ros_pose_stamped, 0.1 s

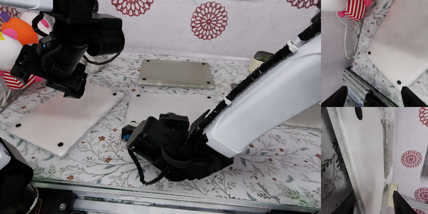R 217 11 57, 92 8 -38, 39 -6 92, 54. L 196 297 174, 24 61 -75, 25 -79 -56, 81. Camera -149 22 431, 76 3 -65, 7 -100 4
right_pose: {position: {x: 0.2170, y: 0.0110, z: 0.0574}, orientation: {x: 0.592, y: 0.585, z: 0.426, w: 0.355}}
right_gripper: {position: 0.0536}
left_pose: {position: {x: 0.1956, y: 0.2968, z: 0.1736}, orientation: {x: -0.933, y: -0.081, z: -0.158, w: 0.314}}
left_gripper: {position: 0.0809}

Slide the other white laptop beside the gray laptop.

right_pose: {position: {x: 0.1973, y: -0.0169, z: 0.0325}, orientation: {x: 0.579, y: 0.605, z: 0.391, w: 0.383}}
left_pose: {position: {x: 0.1954, y: 0.2968, z: 0.1735}, orientation: {x: -0.933, y: -0.081, z: -0.159, w: 0.314}}
left_gripper: {position: 0.0819}
